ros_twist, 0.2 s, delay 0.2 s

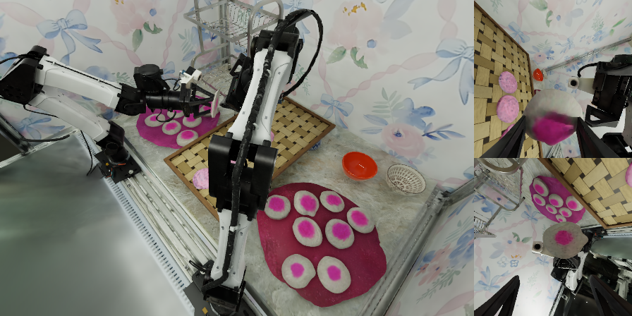R 315 31 307, -11 80 -59, -77 -44 -45, 93. L 296 92 234, 72 -69 -5, -24 -32 92, 64. Camera -20 -375 672, 41 46 -79, 74 -67 0

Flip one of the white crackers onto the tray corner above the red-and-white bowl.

right_twist: {linear: {x: 0.002, y: -0.002, z: -0.001}, angular: {x: 0.00, y: -0.02, z: -0.03}}
right_gripper: {position: 0.093}
left_twist: {linear: {x: 0.002, y: 0.000, z: -0.004}, angular: {x: 0.00, y: 0.00, z: 0.00}}
left_gripper: {position: 0.054}
